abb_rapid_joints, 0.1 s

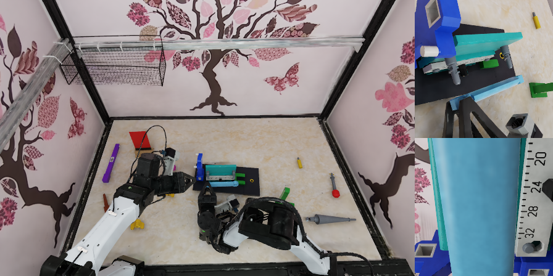R joints 70 132 56 74 72 90, 299 55 82, 100 -3 -1, -1 -3 -100, 24. L joints -18 66 44 -19 34 -25, 278 118 177, 43 -72 -55, -31 -69 66, 22. Camera -126 64 894, 64 -1 -77, -3 -100 0
T_ROB_R: MoveAbsJ [69.9,132.5,56.3,74.0,71.5,90.4], vmax, fine, tool0;
T_ROB_R: g_MoveTo 23.8;
T_ROB_L: MoveAbsJ [-17.8,66.0,43.6,-19.3,34.5,-25.5], vmax, fine, tool0;
T_ROB_L: g_MoveTo 22.1;

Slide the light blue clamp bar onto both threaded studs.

T_ROB_R: MoveAbsJ [69.0,132.6,57.4,75.5,70.8,89.9], vmax, fine, tool0;
T_ROB_R: g_MoveTo 0.0;
T_ROB_L: MoveAbsJ [-16.7,65.8,43.2,-19.4,36.8,-24.0], vmax, fine, tool0;
T_ROB_L: g_MoveTo 21.8;
